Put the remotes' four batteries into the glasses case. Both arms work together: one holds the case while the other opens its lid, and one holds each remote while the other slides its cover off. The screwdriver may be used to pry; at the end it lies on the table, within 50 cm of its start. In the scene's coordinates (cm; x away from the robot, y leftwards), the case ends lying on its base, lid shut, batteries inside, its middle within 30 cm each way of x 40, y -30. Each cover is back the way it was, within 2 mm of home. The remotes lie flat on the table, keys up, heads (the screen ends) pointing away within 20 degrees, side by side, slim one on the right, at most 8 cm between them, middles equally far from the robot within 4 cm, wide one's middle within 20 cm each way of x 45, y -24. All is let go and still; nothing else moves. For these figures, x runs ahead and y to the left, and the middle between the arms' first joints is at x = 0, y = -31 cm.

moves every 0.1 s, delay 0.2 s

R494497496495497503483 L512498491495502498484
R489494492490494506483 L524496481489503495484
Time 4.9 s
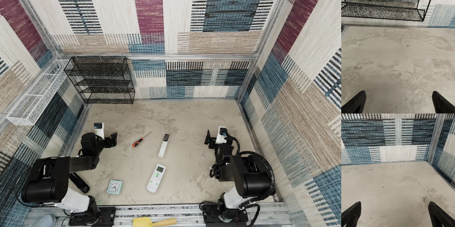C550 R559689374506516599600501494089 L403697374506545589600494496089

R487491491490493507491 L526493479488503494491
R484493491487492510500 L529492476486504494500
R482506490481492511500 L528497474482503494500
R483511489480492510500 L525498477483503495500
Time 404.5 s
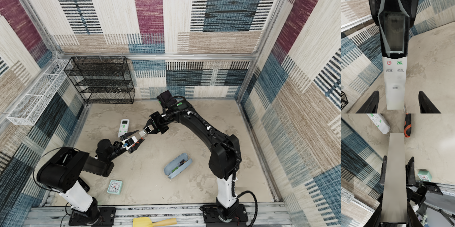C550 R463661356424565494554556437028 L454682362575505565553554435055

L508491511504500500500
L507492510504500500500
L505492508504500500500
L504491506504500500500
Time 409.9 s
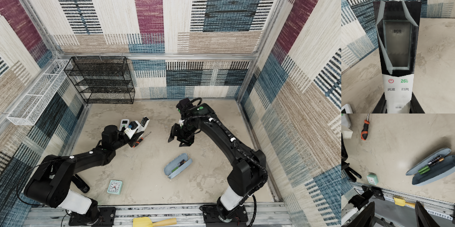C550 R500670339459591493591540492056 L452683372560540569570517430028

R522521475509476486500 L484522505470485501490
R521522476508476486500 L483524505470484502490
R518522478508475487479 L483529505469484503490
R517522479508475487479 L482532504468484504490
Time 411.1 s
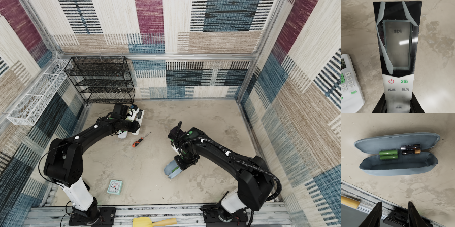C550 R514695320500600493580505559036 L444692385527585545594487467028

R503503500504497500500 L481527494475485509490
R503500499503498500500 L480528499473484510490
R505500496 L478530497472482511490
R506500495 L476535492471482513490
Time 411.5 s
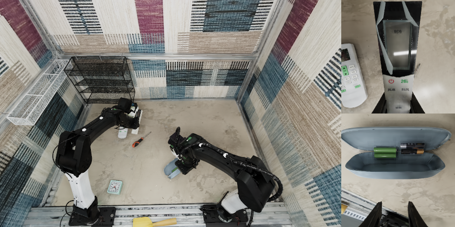C550 R514697321500600496578503562036 L442694389519592535597488479028

R506500494 L476537488471483513490
R506500495 L479534483475486511490
R504501496 L481532479479490509490
R503501497 L484528476484493507490
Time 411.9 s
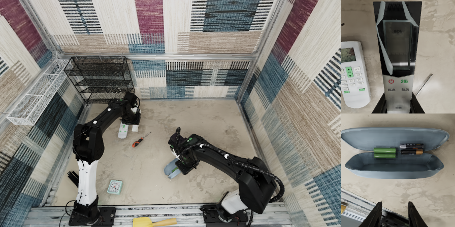C550 R515697320500600497577502563036 L439700395507598520600494494028

R502501497 L487525480487495505490
R502501498 L489524484490496504490
L490526485490497504490
L490529485490497504490
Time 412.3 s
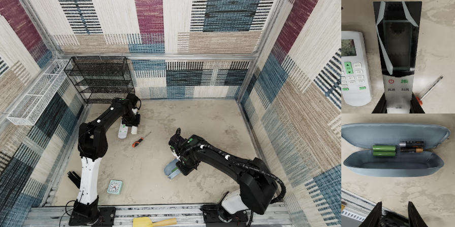C550 R516697320501600497577502563036 L438703393504599515600496498028

L490531485489497504490
L490531484489497504490
L490528484490497504490
L490523485491497504490
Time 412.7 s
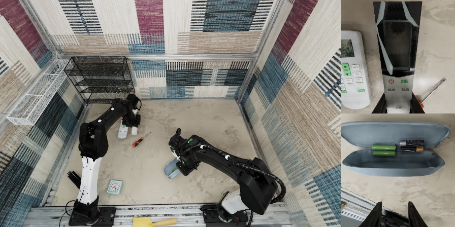C550 R516698320501600496577502563036 L438706393503599513600497499028

L490521485491498504490
L490520485491498504490
L490520484491498503490
L491520484491498503490
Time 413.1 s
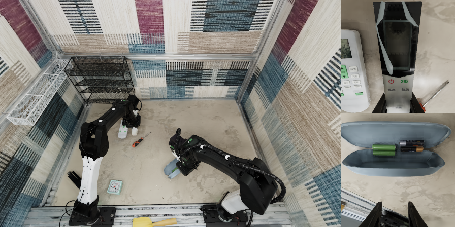C550 R516698320501600496577502563036 L438706393503599513600497499028

L491518485491498503490
L494513488493498503490
L496505492496499502490
L499499495
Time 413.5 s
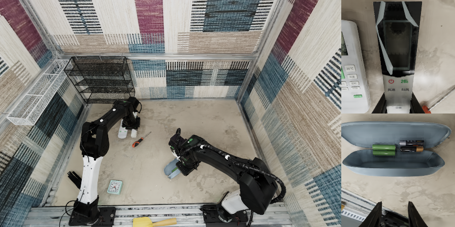C550 R516698320501600496577502563036 L436711390500600507600500501028

L500497498
L500497499
L501496500
L501496501
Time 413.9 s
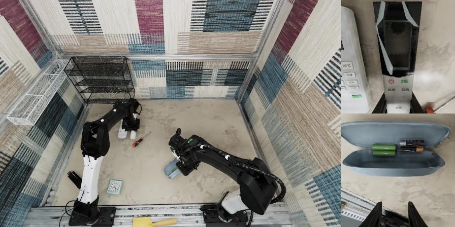C550 R516698320501600496577502563036 L435712389499600504600501502028

L501496501
L501496501
L501496501
L501496501
L501496501
L501496501
L501496501
L501497501
L501496501
L501497501
L500497501
L500498501
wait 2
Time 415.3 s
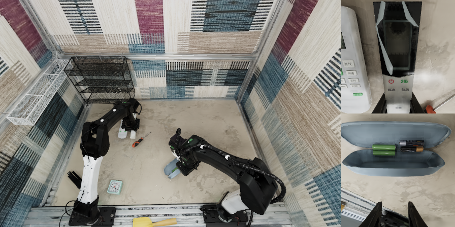C550 R516698320501600496577502563036 L435711389499600505600501502028

hold
L500504501
L500507501
L500507501
L500508501
L501510501
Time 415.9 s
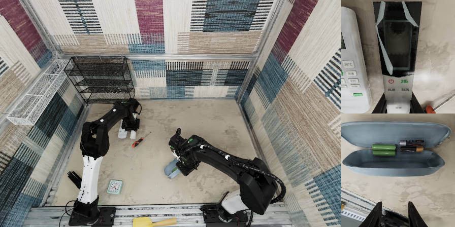C550 R516698320501600496577502563036 L435712389499600505600501502028

L501509501
L500511500
L500512501
L500512500
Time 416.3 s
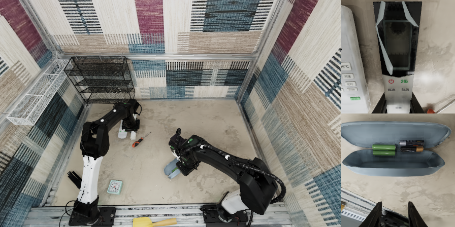C550 R516698320501600496577502563036 L435713389499600506600501502028

L500500500
hold
hold
hold
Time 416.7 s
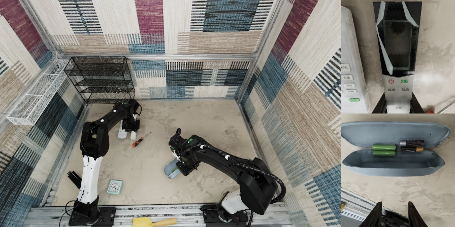C550 R516698320501600496577502563036 L435713389499600506600501502028

L500500500500500500516
L500500500500500500516
L501500501500500500512
hold
hold
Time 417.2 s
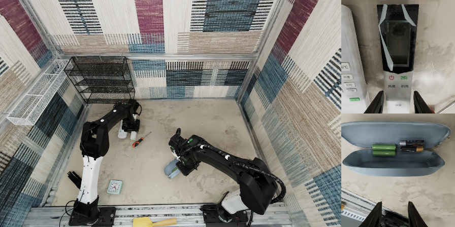C550 R516698320501600496577502563036 L435713389499600506600501502042

hold
L500502500
L500502500
L500502500
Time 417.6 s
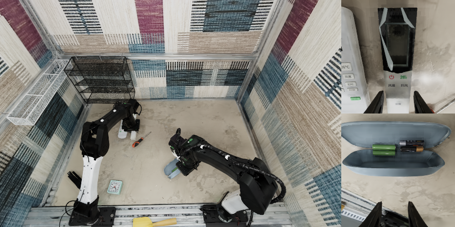C550 R516698320501600496577502563036 L435713389499600506600501502042

L500502500
L500502500
L500502500
L500502500
L500502499
L500502500
L499502499
L499502500
L500502499
L500502499
L500503499
L500502499
L500502499
L500502499
L500502500
L500502499
L500502500
L500502500
L499502500
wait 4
R499513500 L500485499
R498526500 L500470498
R498524501 L500471498
R493522506 L495465492
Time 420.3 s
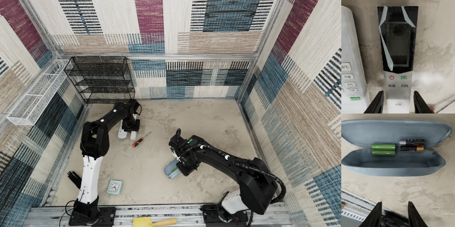C550 R517700318502600495577502563036 L435712389499600505600501502042

R489522510 L488461484
R490523509 L487456482
R490518510 L479452478
R488510512 L473455473
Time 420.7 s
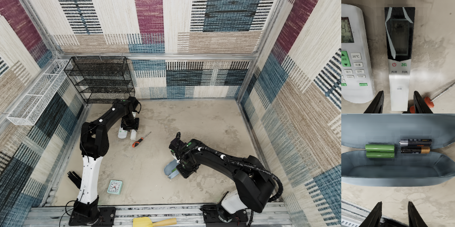C550 R516707319502600495577502563036 L434704387499600505600501502042

R487505514 L469460468
R488502513 L478470478
R488499514 L480471479502502499500
R488498514 L480472476502503499500
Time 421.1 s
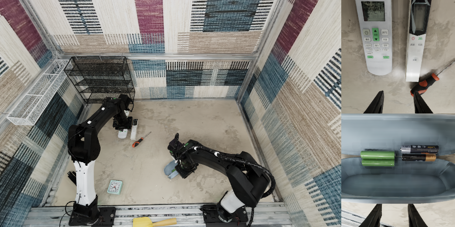C550 R514709321502600495577501563036 L425694380499600505600501504042

R487497514 L474469469
R490498511 L480470478502502499500
R488498514 L489477487503502498500
R486497517 L498487493502502499500
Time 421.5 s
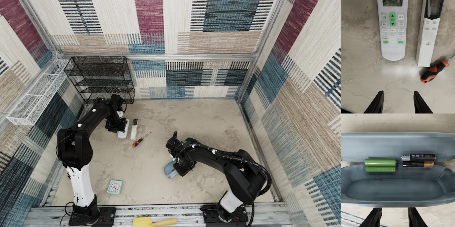C550 R512708323502600495577501563036 L419689374498600505600502504042

R483496520 L501493493
R482496522 L502492494
R483497522 L501492494
R484498522 L501491496
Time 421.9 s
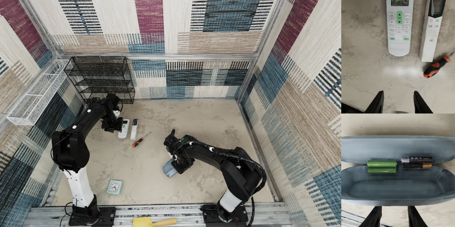C550 R510707326502600495577501563036 L418688373498600505600502503042

R485499521 L501492497
R486500520 L501496498
R487502519
R488504517 L501502499
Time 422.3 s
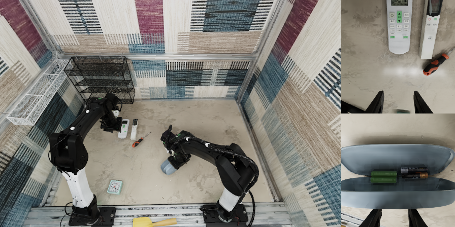C550 R505705331501600497578502563036 L418685372499600507600501502042

R488508517
R488510517
R491509514
R491510513
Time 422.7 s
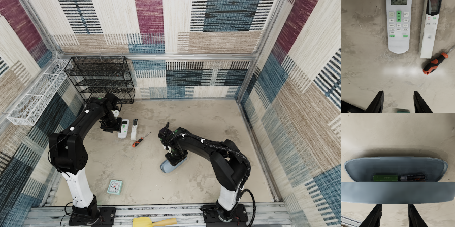C550 R502706335501600496578502563036 L418685372499600507600501502042

R492510512
R491510513
R492509512
R493509511
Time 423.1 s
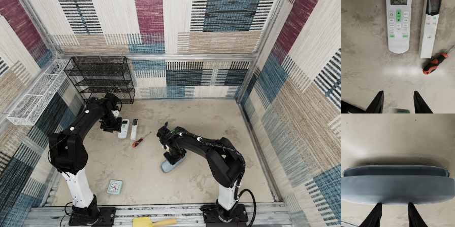C550 R501708336502600496578502563036 L418685372499600507600501502042

R494510510
R494511511
R494510510
R495509509
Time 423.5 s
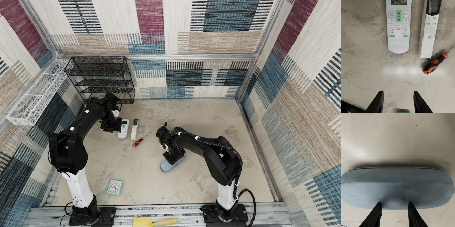C550 R500710337501600496578502563036 L418685372499600507600501502042

R495509509
R495509509
R495509509
R495509509
R495509509
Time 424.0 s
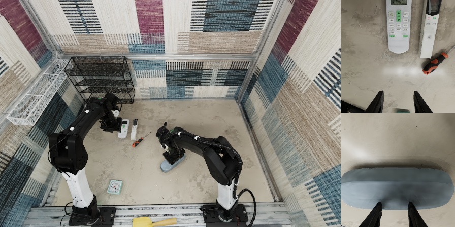C550 R500710337502600495578502563036 L418685372499600507600501502042

R495509509
R495509509
R496503507
R497496505
R498484504501499501540
R499473503501499501540
